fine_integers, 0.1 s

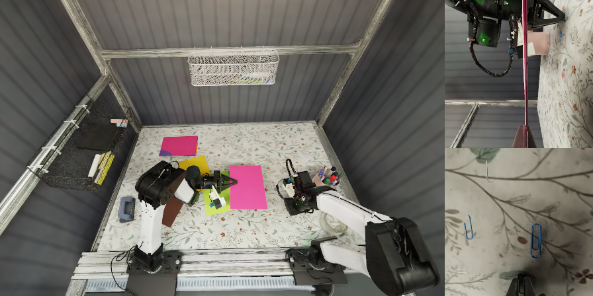R 199 -266 16, 18 6 -98, 25 -97 -1, 6. L 288 -12 106, 0 -100 -1, -2 1 -100, 1. Camera -79 23 821, 62 2 -79, -1 -100 -3
19927,-26573,1578,-30687,-3948,-2928,636,28795,-1180,10552,145,-22229,22013,52

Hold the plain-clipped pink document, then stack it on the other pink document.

19865,-26671,1500,-30719,-3894,-2893,250,28774,-1176,10556,118,-22215,22003,0
